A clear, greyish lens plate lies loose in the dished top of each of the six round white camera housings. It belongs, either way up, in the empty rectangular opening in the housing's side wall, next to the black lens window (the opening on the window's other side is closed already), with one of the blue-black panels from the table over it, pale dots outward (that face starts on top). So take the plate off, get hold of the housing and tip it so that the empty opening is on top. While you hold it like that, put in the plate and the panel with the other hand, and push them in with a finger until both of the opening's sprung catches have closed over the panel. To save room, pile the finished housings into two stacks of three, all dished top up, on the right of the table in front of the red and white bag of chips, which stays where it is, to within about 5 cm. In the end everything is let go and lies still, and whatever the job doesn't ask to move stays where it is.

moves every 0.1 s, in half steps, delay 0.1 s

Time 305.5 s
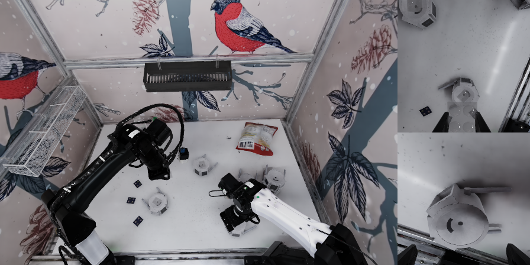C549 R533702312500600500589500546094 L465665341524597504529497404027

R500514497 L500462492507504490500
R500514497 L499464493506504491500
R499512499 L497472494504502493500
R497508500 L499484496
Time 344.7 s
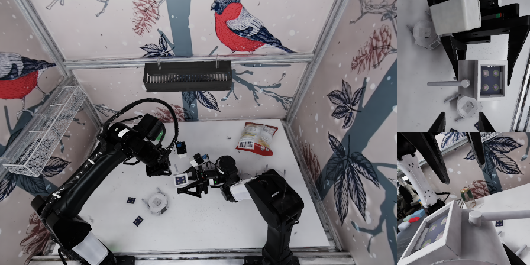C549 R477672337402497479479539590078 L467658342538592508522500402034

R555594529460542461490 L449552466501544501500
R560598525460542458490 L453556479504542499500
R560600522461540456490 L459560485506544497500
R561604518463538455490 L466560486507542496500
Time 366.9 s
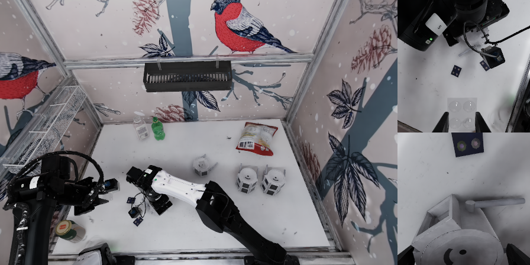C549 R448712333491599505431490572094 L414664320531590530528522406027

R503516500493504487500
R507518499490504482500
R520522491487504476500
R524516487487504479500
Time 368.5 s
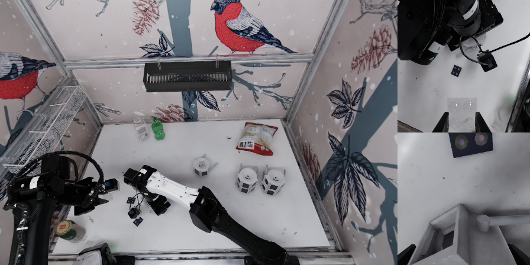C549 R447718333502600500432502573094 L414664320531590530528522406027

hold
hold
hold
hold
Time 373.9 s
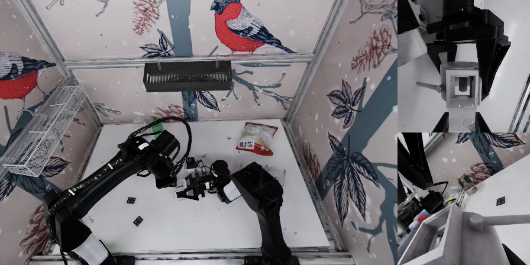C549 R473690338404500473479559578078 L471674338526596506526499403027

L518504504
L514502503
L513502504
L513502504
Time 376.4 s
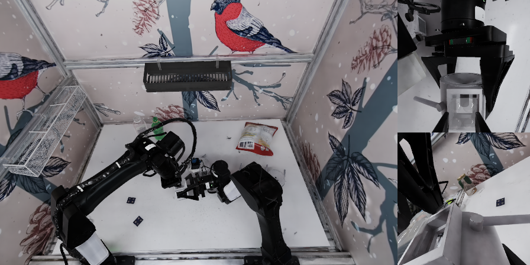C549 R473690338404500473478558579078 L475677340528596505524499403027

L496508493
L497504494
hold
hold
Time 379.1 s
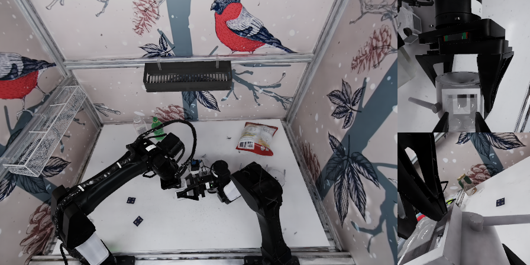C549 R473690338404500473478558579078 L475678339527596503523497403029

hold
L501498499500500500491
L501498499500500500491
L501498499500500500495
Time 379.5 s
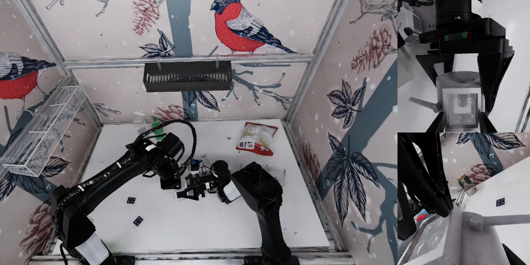C549 R473690338404500473478558579078 L474678339527596503522497402034

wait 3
L499496499
L499492499
L499486499
L499480499
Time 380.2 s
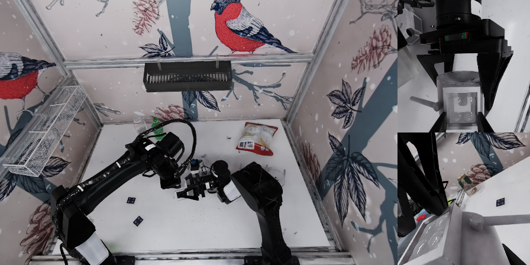C549 R473690338404500473478558579078 L475677339527596504522497402032

L482478490497492503512
L462476482496482504512
L440502472496474507507
L425524468494468509500
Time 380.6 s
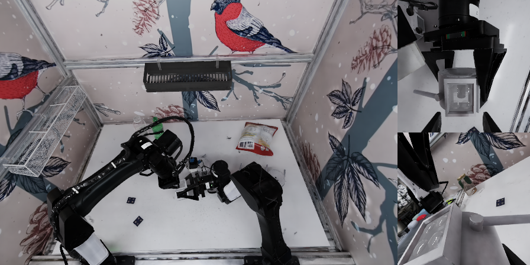C549 R473690338404500473478558579078 L473673338528596505525497403043

L422548468494468511500
L429562478496466513500
L435566484497466511500
L438566486499466510500
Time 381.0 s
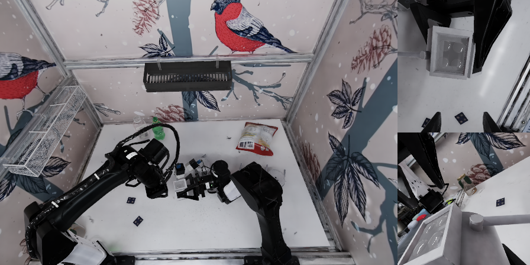C549 R473690338404500473478558579078 L461678330524597504538495408043

L436564488501466510500
L438566489501466510500
L439566488501466510500
L439568488500466511500
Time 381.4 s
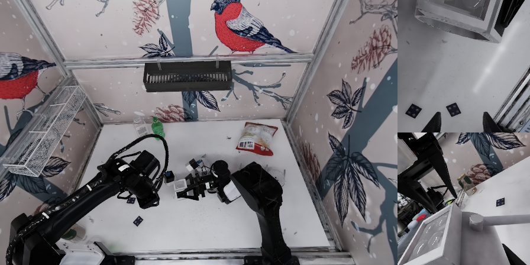C549 R473690338404500473478558579078 L450687325520598505552494415043

L439570488500466511500
L439570488500468511500
L438572486500466511500
L438574486502466513500
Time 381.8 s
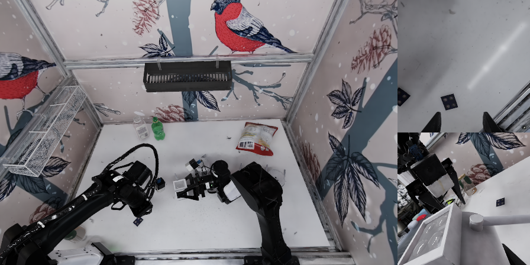C549 R473690338404500473478558579078 L441696321515599505564494424043

L440570486502468513500
L458552495501476510500
L465544499501480510500
L469544500503482508500
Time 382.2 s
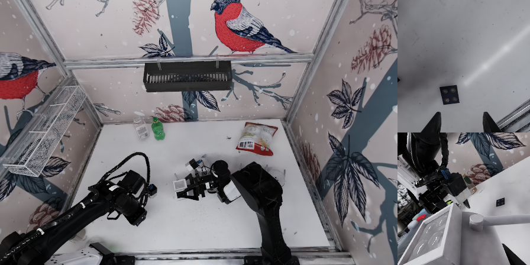C549 R473690338404500473478558579078 L434704317511599506574495433043

L465548493500482508500
L466544492499484510500
L475532497500488508500
L483530500501492507500
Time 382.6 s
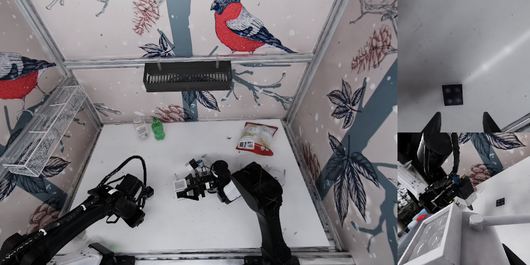C549 R473690338404500473478558579078 L431709316510599506578496438043

L486532500501494507500
L486534497500494508500
L486532497500494508500
L486532497497494509500
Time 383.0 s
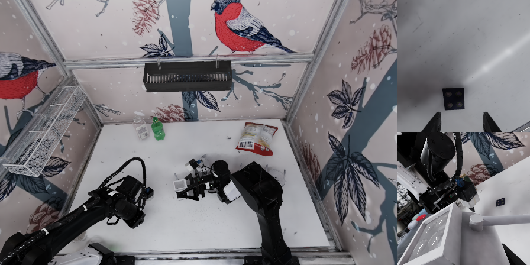C549 R473690338404500473478558579078 L430712316510599507579496439043

L484534496497496509500
L486534494496496510500
L484530493496496510500
L486524494497496509500
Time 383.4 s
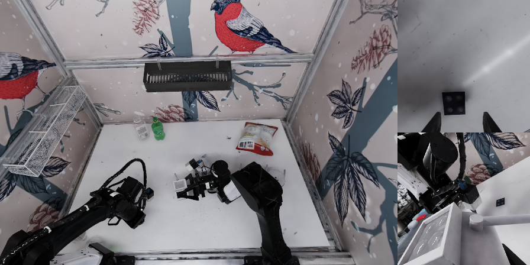C549 R473690338404500473478558579078 L430714316510599507579497439043

L484520493497496509500
L484520493497496509500
L484520490497496509500
L484520490497496509500
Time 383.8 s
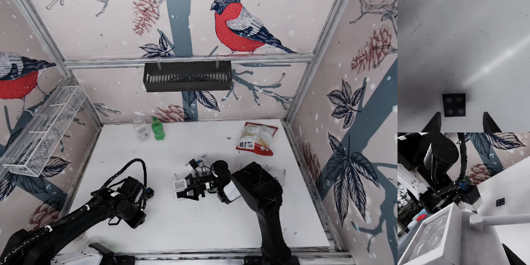C549 R473690338404500473478558579078 L430714317510599508579497439043

L486516492496496507500
L491510497497498506500
L496504501
hold
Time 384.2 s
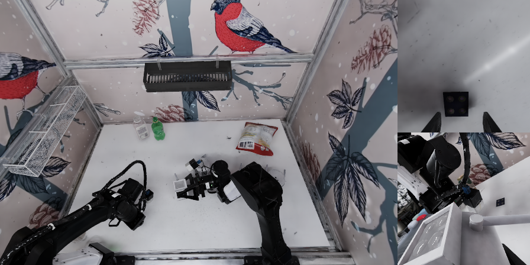C549 R473690338404500473478558579078 L429716316506600506580499440043

hold
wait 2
L494506503
L490512504500498500500
L489514506
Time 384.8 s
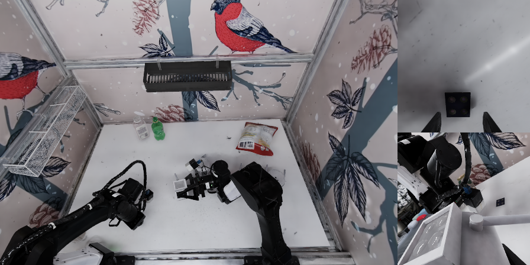C549 R473690338404500473478558579078 L428717316506600506581499441043

L494516503
L499516504
L500514503
L500514500
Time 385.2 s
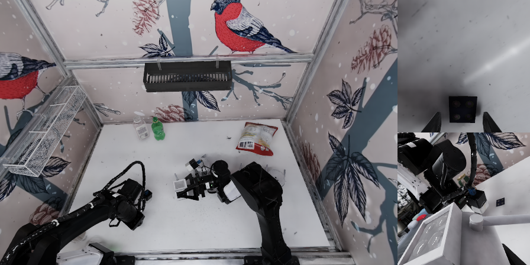C549 R473690338404500473478558579078 L427719316505600506582499443043

L499514499
L500512497
L500508500
hold
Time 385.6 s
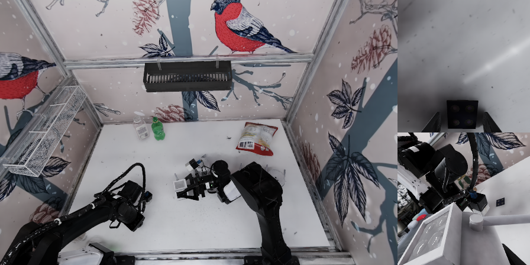C549 R473690338404500473478558579078 L427721315505600506582499443043

hold
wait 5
L501502501501502499478
L501502501501502499478
L501502499499502499489
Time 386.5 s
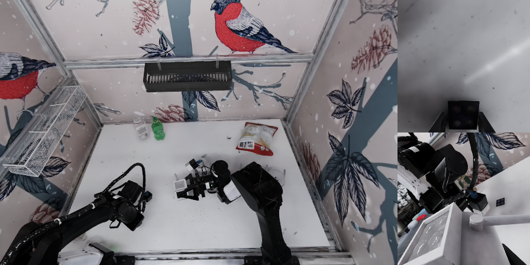C549 R473690338404500473478558579078 L426721316505600507582500443034

L501502499499504499495
L501502499499504499495
L500502500499502499495
L500502500500502500505
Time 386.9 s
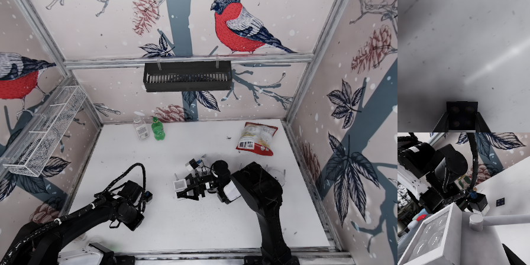C549 R473690338404500473478558579078 L427721316505600507581500442027

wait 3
L499482496497500500500
L499464493
L508430500497510500500
L521400510500518500500
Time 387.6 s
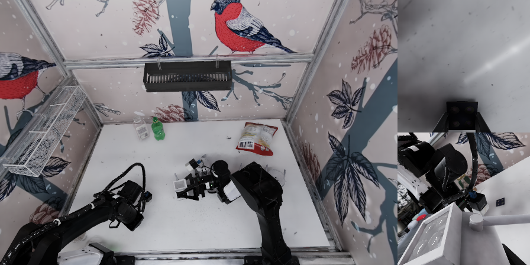C549 R473690338404500473478558579078 L426720315505600505581499442027

L541384518500526500500
L552382515496532501500
L558390509493534504500
L559398508490534507500
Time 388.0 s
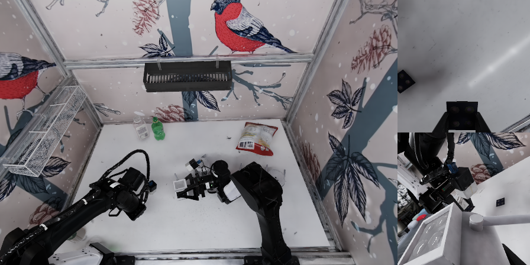C549 R473690338404500473478558579078 L434702322508599509573501432027

L565402508490534507500
L567402512490534507500
L569406515490534507500
L571410514490534507500
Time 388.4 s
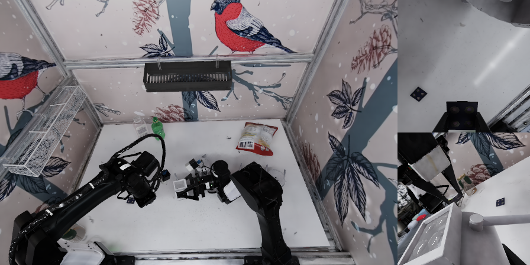C549 R473690338404500473478558579078 L447686328508599507560501420027

L575416515492536506500
L578420515492536506500
L574442514493532504500
L562464508494528503500
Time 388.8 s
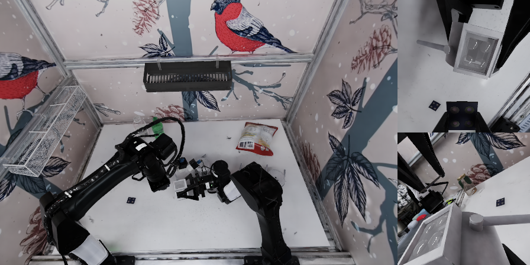C549 R473690338404500473478558579078 L463673336509599506545502411027

L545482500493522504500
L537484497494518503500
L527486496497514500500
L518498493496512501500
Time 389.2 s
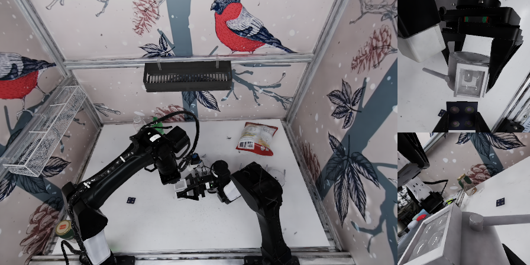C549 R473690338404500473478558579078 L471670340508600505535502407027

L511508489494510503500
L513514493494510503500
L513516493496510501500
L513514493496510501500
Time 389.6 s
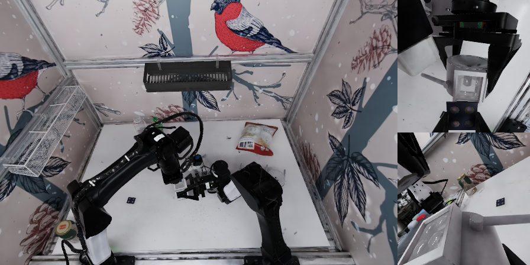C549 R473690338404500473478558579078 L472671340507600504532501405027

L513516493494510500500
L514518494494508500500
L514520494494508500500
L513514493494506500500
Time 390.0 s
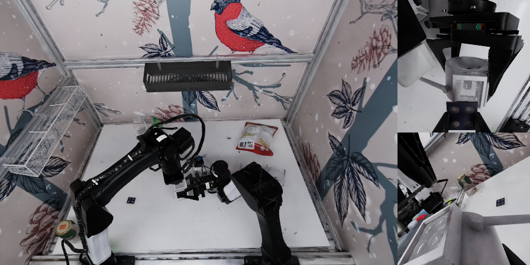C549 R473690338404500473478558579078 L473673340506600503529501404027

L511508491494506500500
L510504490
L510500490
L510498490
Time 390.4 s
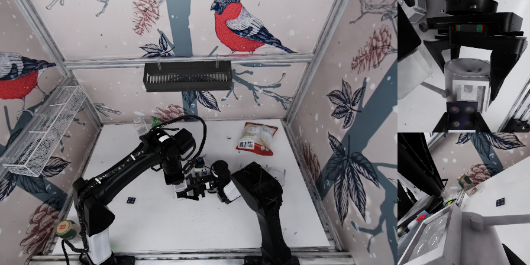C549 R473690338404500473478558579078 L473675341505600502528500404027

L508498489
L508498491
L506496494
L503496497
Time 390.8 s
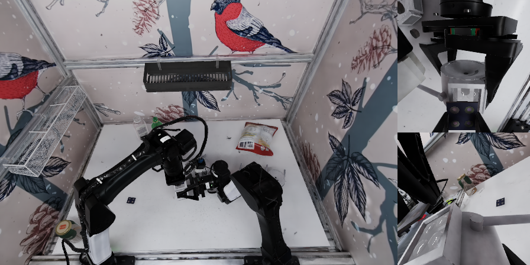C549 R473690338404500473478558579078 L474675340506600501526499404027

hold
hold
hold
hold
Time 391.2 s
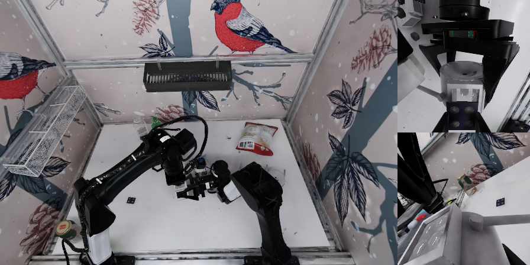C549 R473690338404500473478558579078 L475675340507600501526499403027

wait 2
L501506499
L501512499
L501518499501498499500
L500520497
L499518499
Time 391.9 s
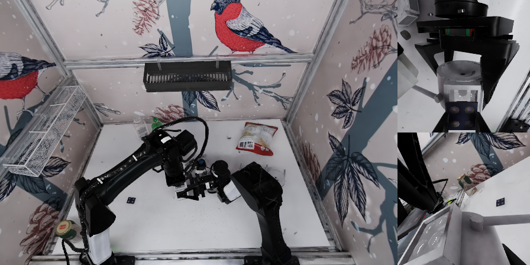C549 R473690338404500473478558579078 L474677339505600499526498403027

L500510500
L501504501504498496500
L501496501504498496500
R500496500 L500494500504498496500
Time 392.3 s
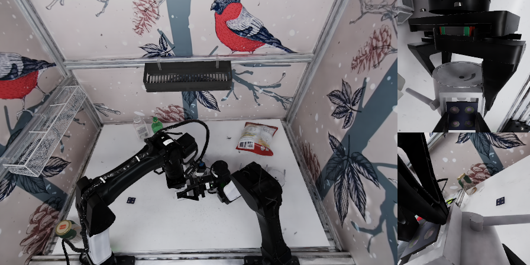C549 R473690338404500473478559578078 L474680339504600498526497403027

R500496500 L500494500504498496500
R500496500 L500494500504498496500
R500496500 L501494501506498497500
R500496500 L501494501
R500496500 L501494501
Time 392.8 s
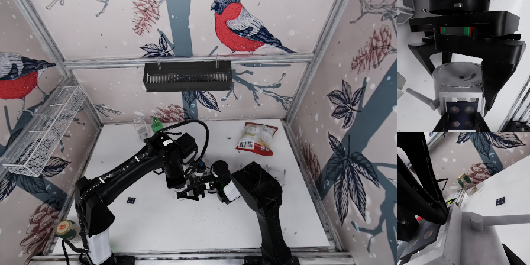C549 R473690338404500473478559578078 L474680339505600499526498403027

L499494501
L497494500
L496496501
L496496501
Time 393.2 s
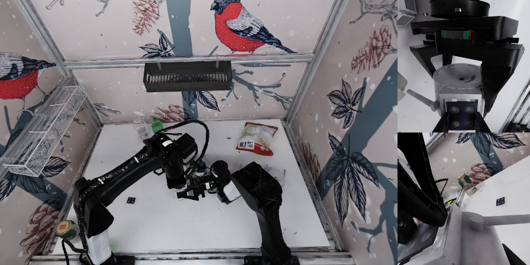C549 R473690338404500473478558578078 L475679339506600500526498404027

L496498501
L496500501
hold
hold
hold
L497500503
hold
hold
hold
hold
L499498501
L499498501
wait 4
L499498501500500500514
hold
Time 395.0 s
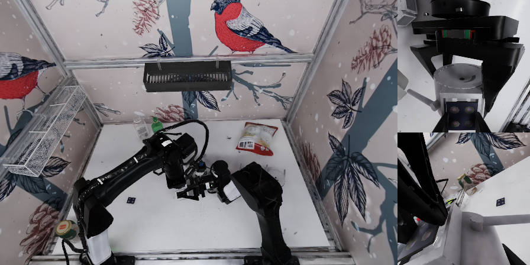C549 R473690338404500473478558578078 L475679339506600500526499404029

hold
L500500500499502499491
L500498500499500499491
L500500500500500500495
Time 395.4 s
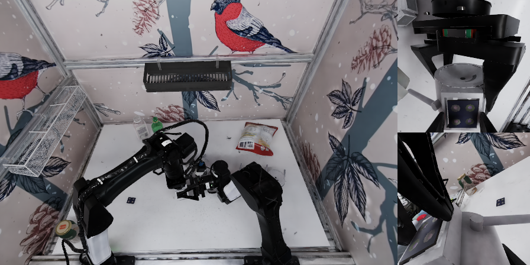C549 R473690338404500473478558578078 L475679339506600500526499404034

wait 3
L501492499
L501484499
L503480503503496486500
L503486503507492473500
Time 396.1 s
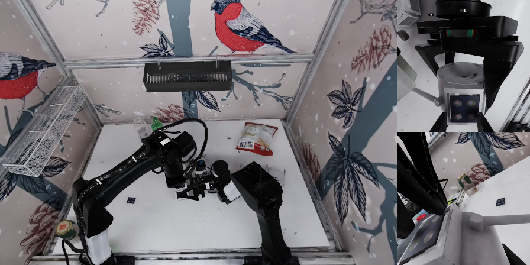C549 R473690338404500473478558578078 L475677339507600501526499404032

L504492501508490463500
L514492506511490455500
L527494510511488449475
L533502512509488448475
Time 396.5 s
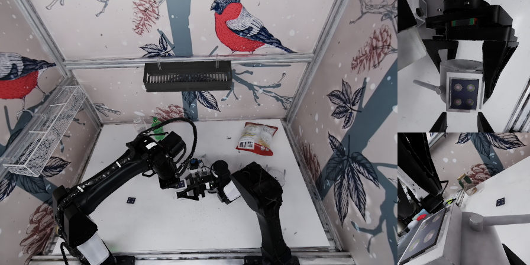C549 R473690338404500473478558578078 L472675338518598505530500405032

L533506512505492460488
L533502515505496472500
L533498515504498482500
L524502507501498487500
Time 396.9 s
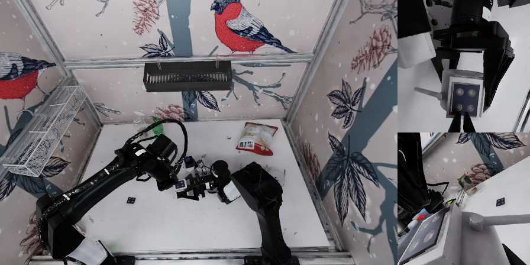C549 R473690338404500473478558578078 L473675339535593511534499406005

L517504503499498490500
L514506500497500492500
L511506500497500494500
L508502500
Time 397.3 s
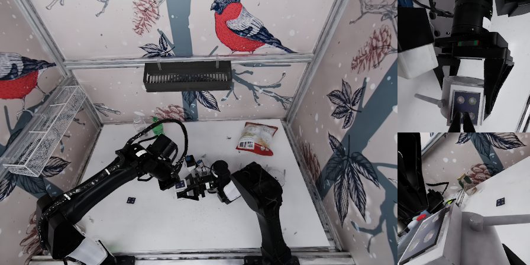C549 R473690338404500473478558578078 L475676340537592512534498406005

L504502501
hold
L500504500
L499504499
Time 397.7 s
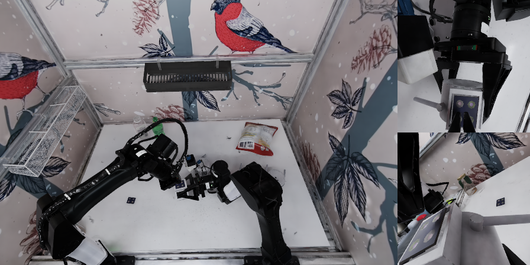C549 R473690338404500473478558578078 L476675340539591511534497406005

L499504499
L497504500
L499504499
L499504499
L499504499
L497504500
L497504500
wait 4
L503510500
L507518501501502499500
L507522501
L509520506
R500494503504500501490 L499526501500500503500
R499484504510500504490 L489538494494498509500
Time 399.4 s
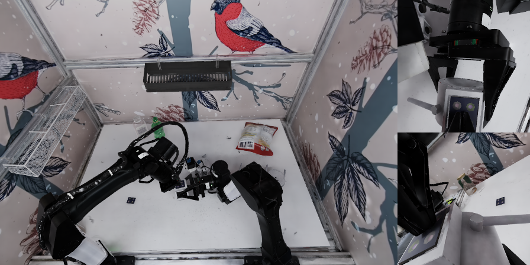C549 R473690338404500473479559578078 L475679339538592510534496406005

R499482504511500506490 L487538493493498510500
R499472504518500510490 L480544486489498514500
R499464507524500513490 L473550479487498518500
R499460507528500514490 L467556476483498523500
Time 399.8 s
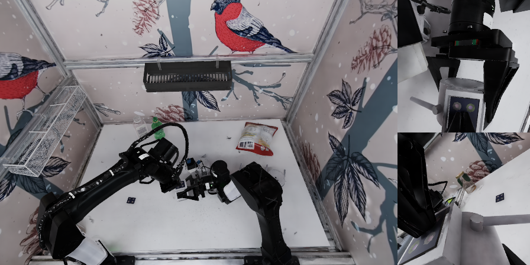C549 R473692338404501473480562576078 L475681339538592511535496406005

R499458507530500515490 L467554476483498523500
R499458507531500517490 L466556475482498524500
R499460507531500517490 L462560471480498526500
R497462506533500518490 L459564468479496527500
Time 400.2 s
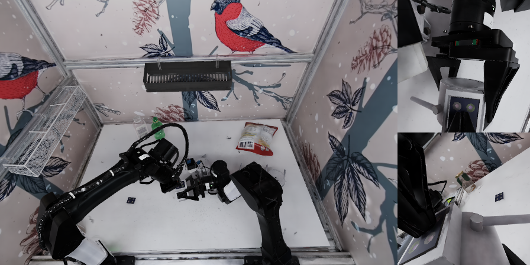C549 R473692338404502474481563576078 L475681340538592511535496406005

R497464506534500520490 L456568465476496530500
R497466506535500518490 L453572462475496531500
R497464506537500520490 L449574461473496533500
R497464506537500520490 L449572461473496533500
R497462506534500520490 L449572461473496533500
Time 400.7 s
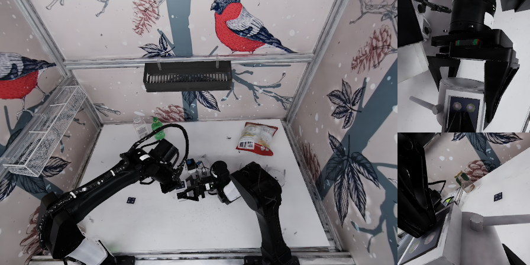C549 R473693338403502474481562576078 L475682340538592511535496406005

R497460506534500520490 L450568459473496533500
R499458504534500520490 L450566459475496531500
R499456504534500520490 L450566459475496531500
R499456504533500518490 L449566461475496531500
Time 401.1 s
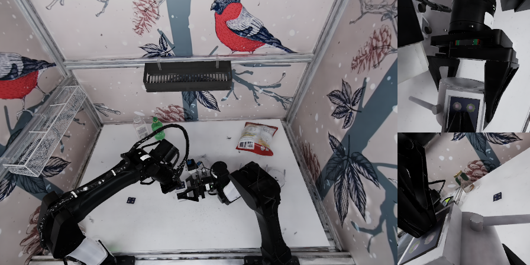C549 R473694338403502474481561577078 L475683340538592510535496406005

R499458504531500517490 L449566461475496531500
R499458504531500517490 L449566461475496531500
R499458504528498517490 L450566459475496531500
R499460501527498515490 L450566459473496533500
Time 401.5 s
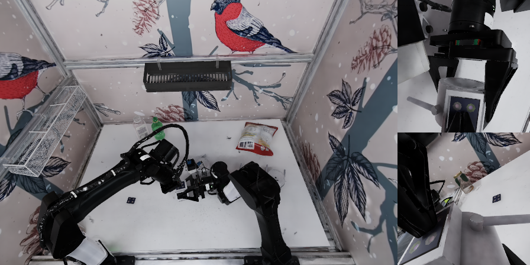C549 R473693338403501475480558579078 L475683340538592510535496406005

R499464501524498513490 L450570459473496533500
R499466501521498513490 L449572461475496534500
R497472500516498510490 L449574461473496536500
R497478500510498507490 L450570462475496534500
